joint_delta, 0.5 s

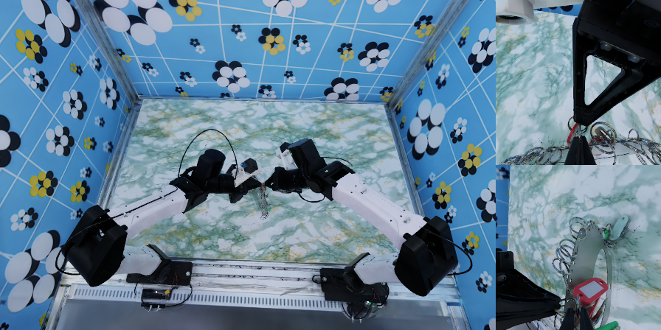R joints 37 81 60 -33 -24 39, 253 -32 161, 19 65 -74, 17 -76 -63, 5. L joints -36 78 42 3 33 19, 250 7 162, 23 -86 -46, -96 -27 2, 1. Camera -115 12 918, 50 3 -87, 5 -100 -1

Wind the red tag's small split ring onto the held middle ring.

R586429433574695548495 L500499500502491500499
